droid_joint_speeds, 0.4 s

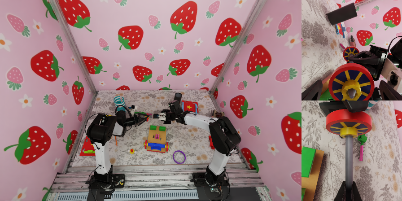R joints 31 105 66 -7 -20 -63, 383 -17 97, 40 63 -67, 86 0 51, 10. L joints -12 117 42 66 61 -62, 373 80 106, 30 -95 -7, -30 -16 94, 84. Camera -132 66 863, 67 -2 -74, -2 -100 1

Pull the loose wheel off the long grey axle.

[0.00, 0.00, 0.00, 0.00, 0.00, 0.00, 1.00, 0.00, 0.00, 0.00, 0.00, 0.00, 0.00, 0.12]
